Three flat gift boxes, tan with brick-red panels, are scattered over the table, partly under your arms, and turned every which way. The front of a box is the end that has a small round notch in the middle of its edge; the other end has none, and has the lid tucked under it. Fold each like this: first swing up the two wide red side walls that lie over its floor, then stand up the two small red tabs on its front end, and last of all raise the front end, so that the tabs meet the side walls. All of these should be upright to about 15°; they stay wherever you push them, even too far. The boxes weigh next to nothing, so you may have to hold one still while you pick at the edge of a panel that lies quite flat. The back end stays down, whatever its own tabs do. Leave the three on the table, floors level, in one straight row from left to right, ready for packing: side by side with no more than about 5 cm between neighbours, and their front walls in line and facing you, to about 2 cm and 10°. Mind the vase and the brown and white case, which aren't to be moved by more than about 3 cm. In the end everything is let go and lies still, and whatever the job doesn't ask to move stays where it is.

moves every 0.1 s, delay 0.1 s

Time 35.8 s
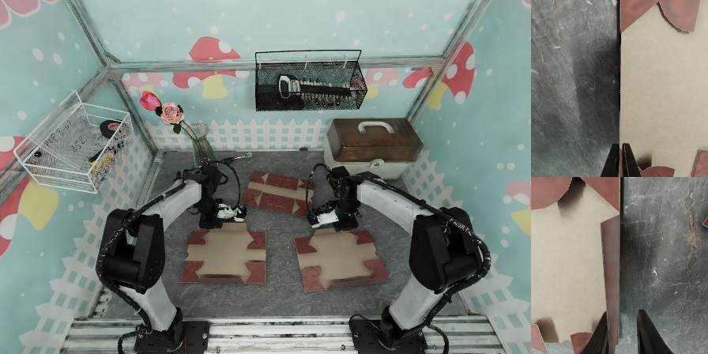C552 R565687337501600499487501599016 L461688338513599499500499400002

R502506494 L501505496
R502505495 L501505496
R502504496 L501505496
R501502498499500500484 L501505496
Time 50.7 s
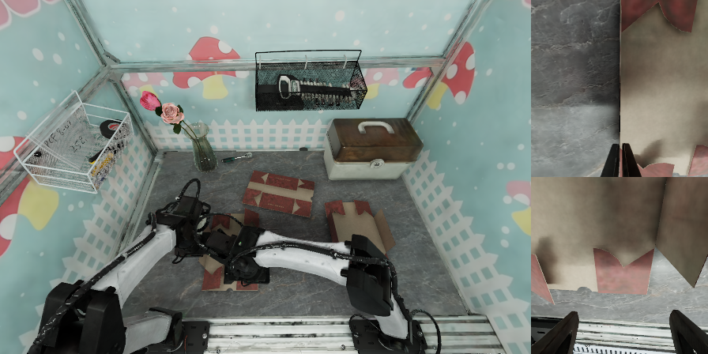C552 R488685294494600499600506502080 L451688315508599513600492501002

R500505500 L490507498501499506498
R501503500 L489506498501498506498
L489507498501498507498
L490507498501499507498
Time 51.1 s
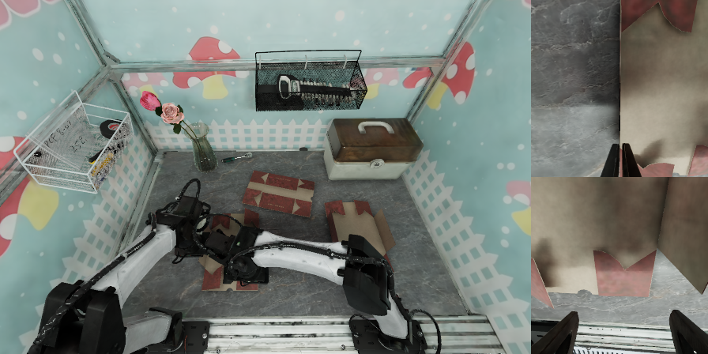C552 R488686294494600499600506501080 L451688315508599513600492501002

L490507498501499506498
L489506498501498507498
L489507498501498507498
R499512501500500498500 L489507498501499507498
R497520502500500496500 L489506498501498506498
R496524502501500496500 L489506498501498507498
R496519502 L490506498501499507498
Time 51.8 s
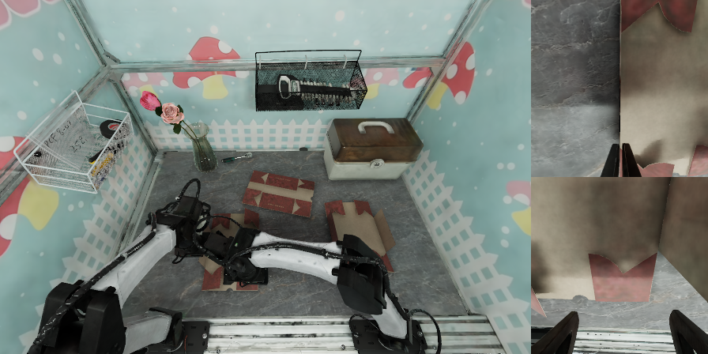C552 R488691294499600497600501501080 L451688315508599513600492501002

R496510503 L490506498501499506498
R496508503 L489507498501498506498
R498511503 L489506498501498507498
R500512502 L490506498501499507498
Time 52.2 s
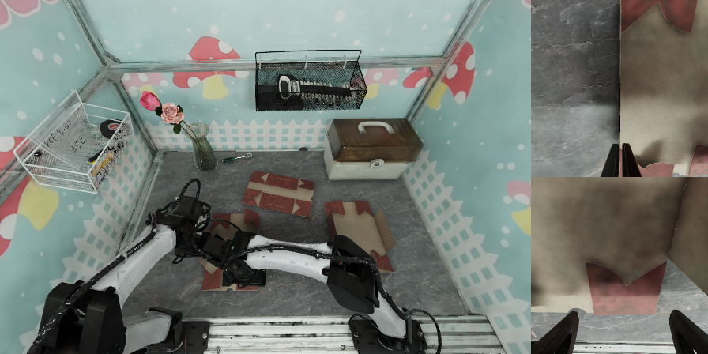C552 R487694294498600498600502501080 L451688315508599513600492501002

R501511502 L490507498501499507498
R500511502 L489506498501498506498
R501510502 L489506498501498506498
R501510501 L489506498501498506498
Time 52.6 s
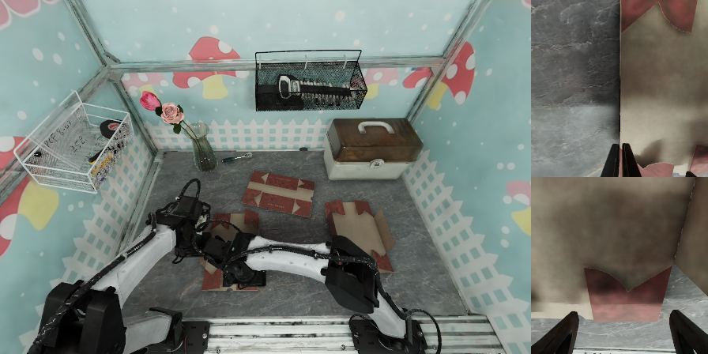C552 R487696294498600498600502501080 L451688315508599513600492501002

R501510501 L490506498501499507498
R501511501 L490507498501499507498
R502512501 L490506498501499506498
R502513501 L489507498501498506498
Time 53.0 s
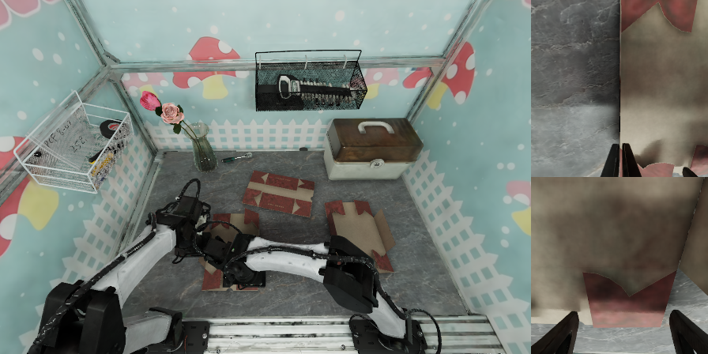C552 R487697294498600498600502501080 L451688315508599513600492501002

R502510501 L489506498501498507498
R501508501 L490506498501499507498
R501506501 L490506498501499506498
R501505501 L489507498501498506498
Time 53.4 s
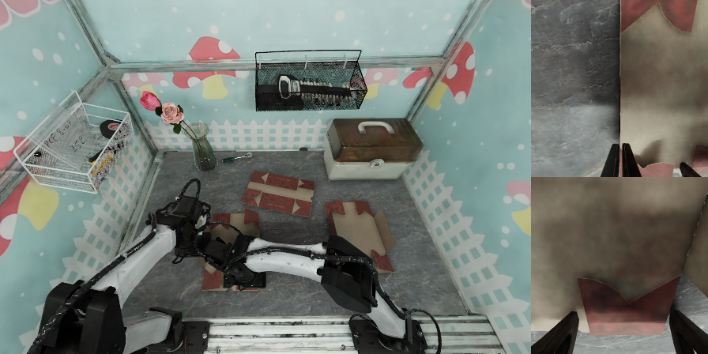C552 R487699294498600498600502501080 L451688315508599513600492501002

R502505501 L489507498501498507498
R502505501 L490506498501499507498
R502505501 L490506498501499506498
R501503501 L489507498501498506498
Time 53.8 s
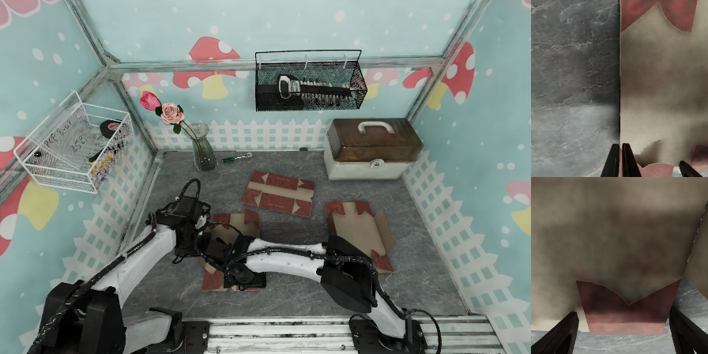C552 R487699294498600499600502501080 L451688315508599513600492501002

R501502501 L489506498501498507498
R501502501 L490506498501499507498
R501502501 L490507498501499506498
R501502501 L489507498501498506498
L489506498501498506498
R501502501 L490506498501499506498
R501502500 L490506498501499507498
R501502501 L490506498501499507498
R501502501 L490506498501499506498
R501502501 L489506498501498506498
R501502501 L489507498501498506498
R501503501 L490507498501499507498
R501503501500500499495 L490506498501499507498
R501503501500500499495 L490506498501499506498
R501503500 L489507498501498506498
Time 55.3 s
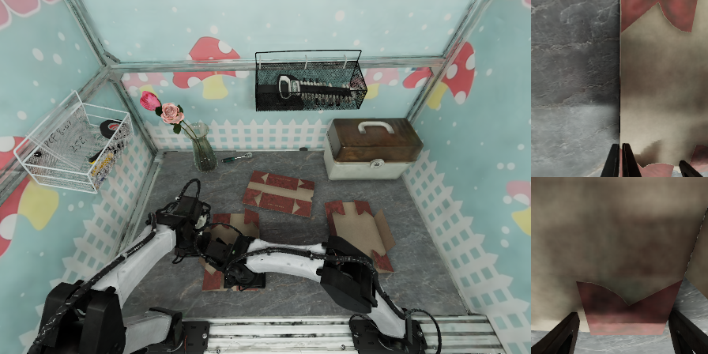C552 R487699294498600499600502501078 L451688315508599513600492501002

R502503500 L489506498501498507498
R501503501 L490506498501499507498
R502503501 L490507498501499506498
R501503500500500499493 L489506498501498506498
R501502501500500499493 L489506498501498507498
R501503501500500499494 L490506498501499507498
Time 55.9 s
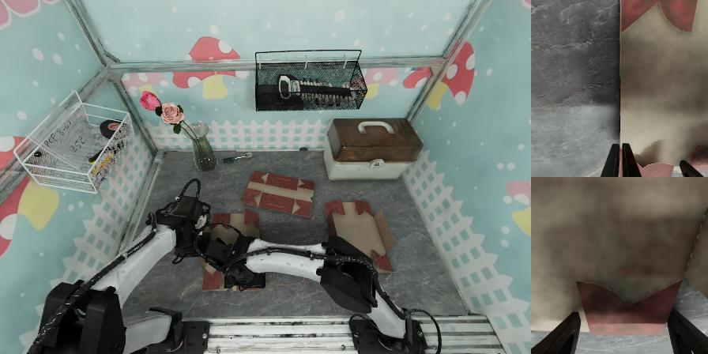C552 R487699294498600499600502501076 L451688315508599513600492501002

R501503500500500499495 L490506498501499506498
R500503500500500499495 L489506498501498506498
R500503501 L489507498501498506498
R500503501500500500490 L490507498501499506498
R500503501 L490506498501499506498
R500503501500500500492 L490506498501499506498
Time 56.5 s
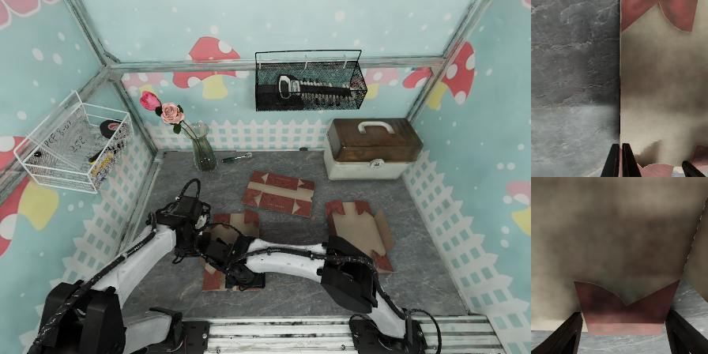C552 R488699294499600499600501501071 L451688315508599513600492501002

R499505501 L490506498501499506498
R499504501 L490506498501499506498
R499504501 L490507498501499506498
R499504501500500500506 L490507498501499506498
R499504501 L490506498501499506498
R499504501 L490506498501499506498
R499504501 L490506498501499506498
R499502501500500503500 L490507498501498506498
R499501501500500506500 L490506498501498506498
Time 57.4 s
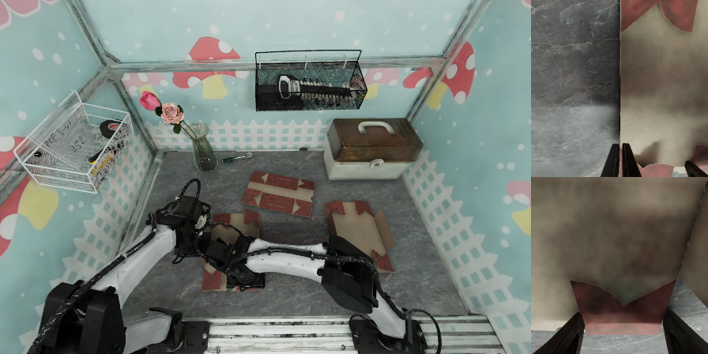C552 R488699294499600499600501501068 L451688315508599513600492501002

R499500501499500509500 L490506498501499506498
R498498500499500511500 L490507498501499506498
R497497499498499512500 L490506498501499506498
R497497498497499513500 L490506498501499506498
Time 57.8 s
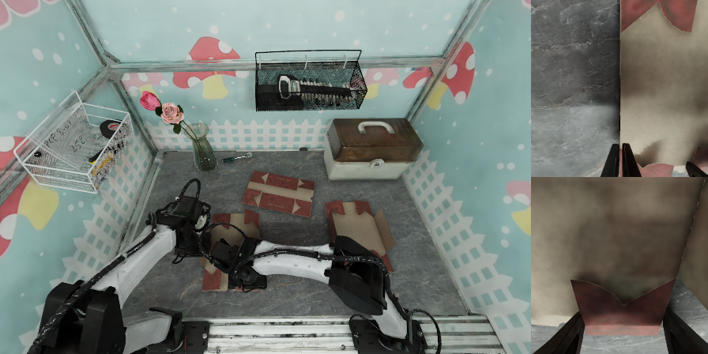C552 R488699294490599502599510501068 L451688315508599513600492501002

R497498498497499509500 L490507498501499506498
R497499498497499506500 L490506498501499506498
R497499498497499504500 L490506498501498506498
R498499498496499503500 L490506498501499506498
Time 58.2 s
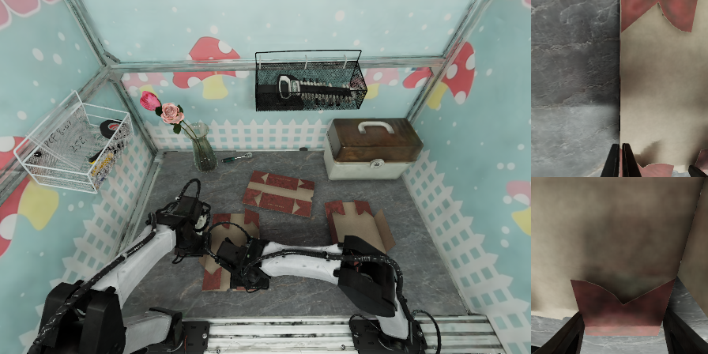C552 R488699294485599502599515501068 L451688315508599513600492501002

R498499498496499503500 L490506498501499506498
R498500498496500503500 L490506498501499506498
R498500498497500503500 L490506498501499506498
R498500499497500503500 L490506498501498506498
R498500498497500503500 L490507498501499506498
R498500498496499503500 L490506498501499506498
R498499498496499502500 L490506498501499506498
R498499498496499502500 L490506498501499506498
R498499498497500502500 L490507498501498506498
R498500498497500502514 L490507498501499506498
R499500499497500502508 L490506498501499506498
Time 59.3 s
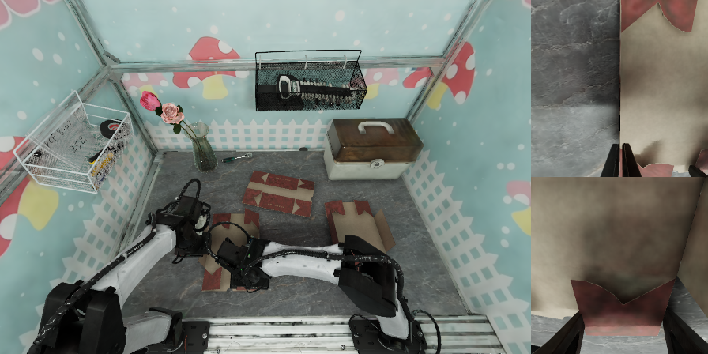C552 R488698294484599502599516501070 L451688315508599513600492501002

R500500498497500502500 L490506498501499506498
R503501498 L490507498501499506498
R502501498 L490507498501499506498
R502501498 L490507498501499506498
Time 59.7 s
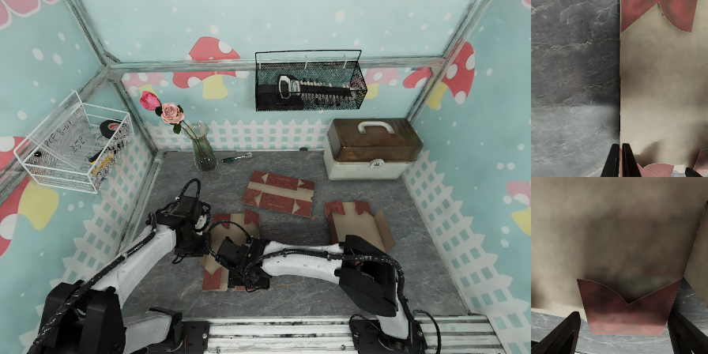C552 R487698294482598501598518501076 L451688315508599513600492501002

R502501498 L490507498501498506498
R503495498 L490506498501499506498
R503489498 L490506498501498506498
R504480498 L490506498501498506498
R504471498 L490507498501499506498
R516463499500494501491 L490506498501499506498
R525455501503489504491 L490506498501499506498
R534450502506486505495 L490507498501499506498
R544455508507485503491 L489503498501499506498
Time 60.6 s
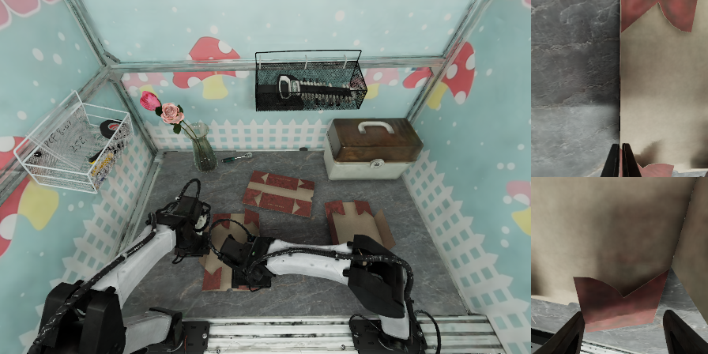C552 R491691294478598501597521508068 L451688315508599513600492501002

R548465515507484500491 L487499499501499506498
R547473519508484498495 L486496499501499506498
R545477526509483498491 L476496503501498507498
R538475529509481501491 L467496507501498507498
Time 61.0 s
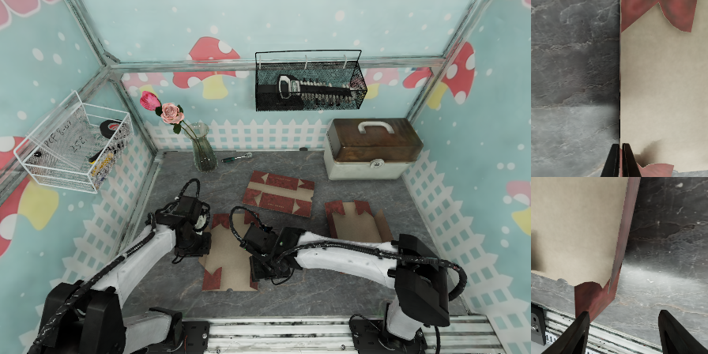C552 R505686299480598504596519522056 L450688315509599512600491500002

R528471530510480505500 L460496510502498507498
R523471534510479506492 L458496513502499508498
R519474534510478507492 L458495515503501508498
R516476534509478507495 L458495517504502509498
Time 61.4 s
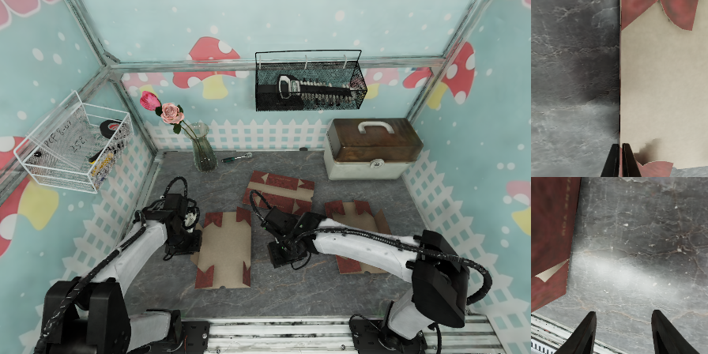C552 R514683309479597507592517535046 L442688316510599510599489503002

R512478536509478508491 L457495520505501510498
R508477537510477509491 L457495522505501510498
R504477539511478509495 L457495524505501511498
R500479542511477509491 L458495528506501511498
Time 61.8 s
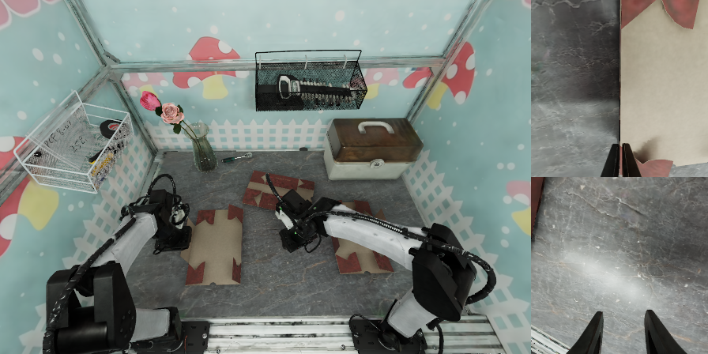C552 R522683321476597509585516550036 L434688319512599508599488503002

R497481545511477510491 L459495532506501511498
R497483545511478509495 L460495535507501511498
R497483545511478509491 L465495535507500512498
R495482546511477510492 L470495534508500512498
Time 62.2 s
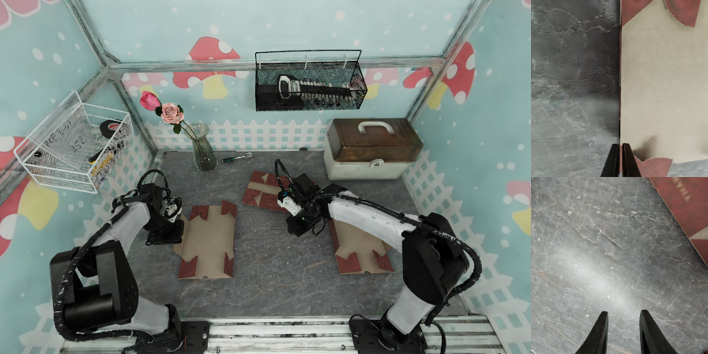C552 R526683334472595510575515565025 L428688324513599506599487503002

R494482546511478510500 L473495534509500512498
R494483546512478510491 L476495530509500511498
R493484545512478509491 L478496526509499511498
R492484544512478509495 L479496523510499511498
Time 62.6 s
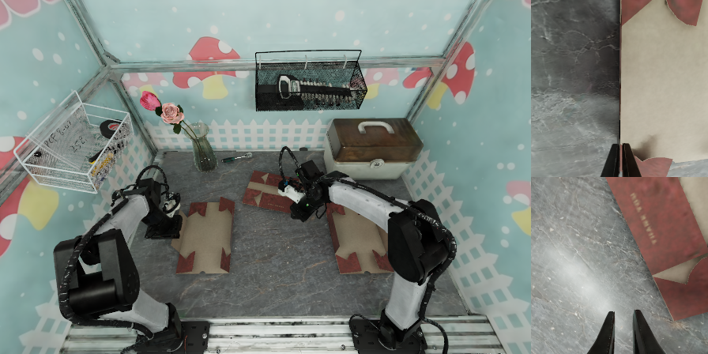C552 R528685349466593511562513577013 L426688328512599504599488502002

R492484545511478509500 L480497522510499511498
R493484544511478509500 L480498522510499511498
R494485542510479509500 L480500522510499511498
R495486540509479508500 L480501522510499511498
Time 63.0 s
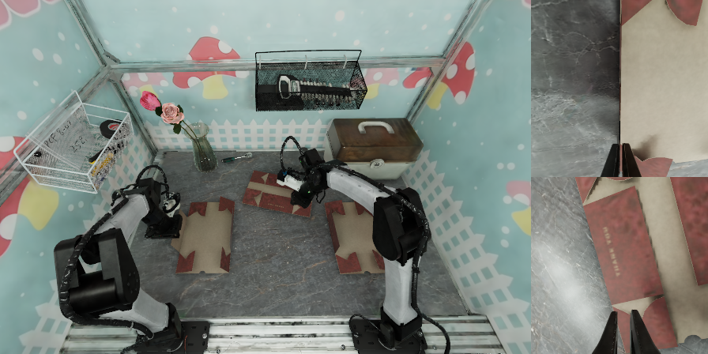C552 R528686366460590514546507589010 L425688328512599504599488502002

R494487539508479508500 L480502522510499511498
R494487538508479508500 L480503522510499511498
R494485521505484507500 L480503522510499511498
R494483504503489506500 L480503522510499511498
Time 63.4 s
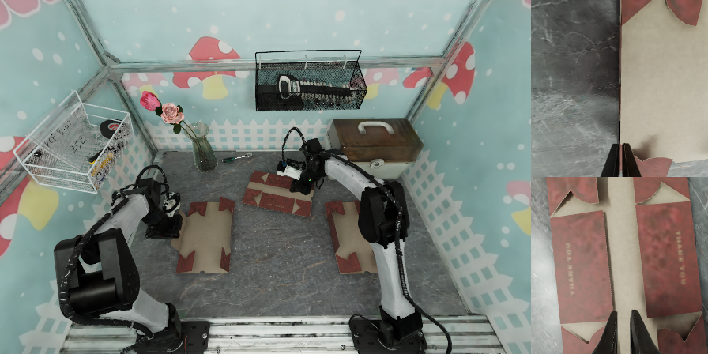C552 R529688380455588514532501595010 L425688328512599504599488502002

R493481493500493505500 L480503522510499511518
R493479494501495505500 L480503522510499511518
R493479496501496506500 L481502520509499510514
R493478497501497506500 L486495514507499507500
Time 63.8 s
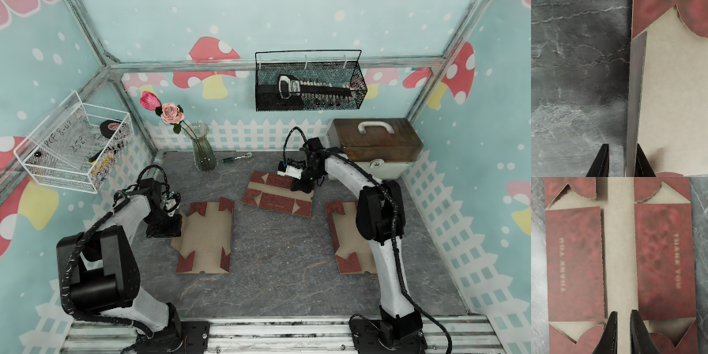C552 R529689380454588512527501596010 L423690331508599508600492502018

R493479498501497505500 L491493510506499505500
R494480500502498504500 L495493505504500503500
R497483502503499503500 L498478502
R499490501 L501464500
